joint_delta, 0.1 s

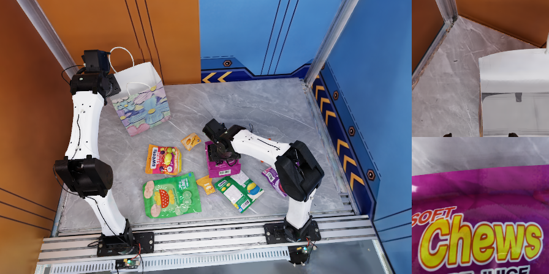R joints 40 108 75 -47 8 36, 310 -74 58, 24 2 -97, 6 -100 0, 72. L joints 0 112 124 -62 -17 -19, 494 353 294, 61 30 -74, 44 -90 0, 39. Camera -125 19 954, 51 -3 -86, -7 -100 -1

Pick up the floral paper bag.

R484495584419495471498 L505503463555504505499
